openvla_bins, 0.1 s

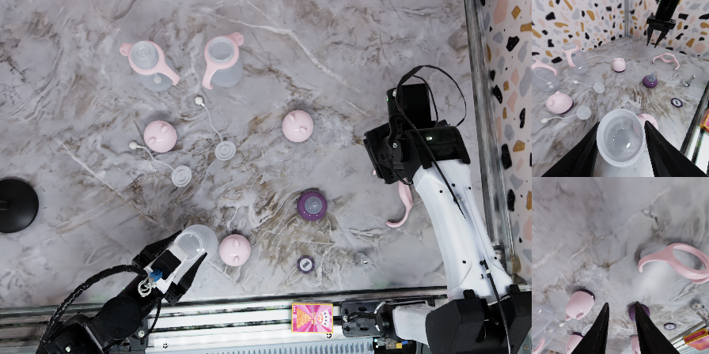R 220 -46 846, -6 -2 100, 40 92 4, 33. L -140 127 773, 59 -63 51, 75 66 -5, 55. Camera 943, 1 -10 -99

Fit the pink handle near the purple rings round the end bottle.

132 128 129 125 129 135 88 128 128 128 128 128 128 118
